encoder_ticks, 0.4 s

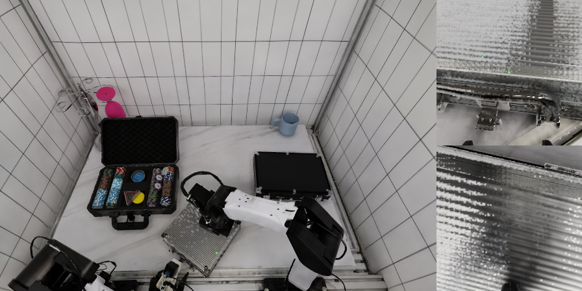R joints 55 95 64 -53 0 80, 178 -50 79, 7 7 -99, -42 -90 -10, 0. L joints -115 94 25 -20 -62 -85, 54 70 34, 78 -40 -48, -47 -88 -3, 47. Camera -126 -59 881, 65 -1 -76, -1 -100 -1
2677,3128,2781,1447,2046,2957,0,736,3113,2334,1819,1342,1077,47

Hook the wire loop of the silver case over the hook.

2677,3159,2754,1443,2042,2950,0,730,3250,2516,1438,1438,846,48
